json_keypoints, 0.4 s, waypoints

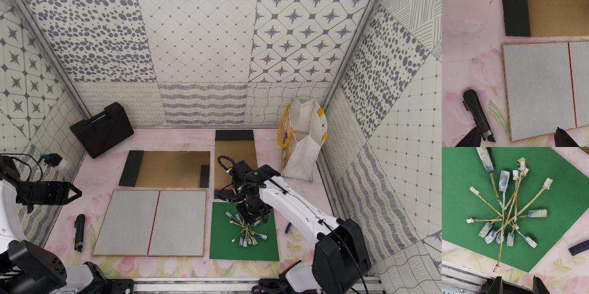R 196 -190 135, 0 -5 -100, 49 -87 4, 27. L 236 400 229, 42 -25 -87, -12 -97 22, 63. Camera -116 -79 896, 63 0 -77, 0 -100 0
{"right": {"points": [197.0, -184.2, 254.6, 185.0, -169.6, 133.8, 208.0, -210.5, 135.7]}, "left": {"points": [185.6, 429.2, 333.9, 231.5, 359.2, 238.4, 241.1, 439.9, 220.2]}}

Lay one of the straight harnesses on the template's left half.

{"right": {"points": [201.0, -168.6, 257.7, 189.0, -149.6, 137.6, 211.8, -189.4, 137.8]}, "left": {"points": [185.0, 429.2, 333.4, 231.0, 359.8, 237.6, 240.5, 439.7, 219.8]}}
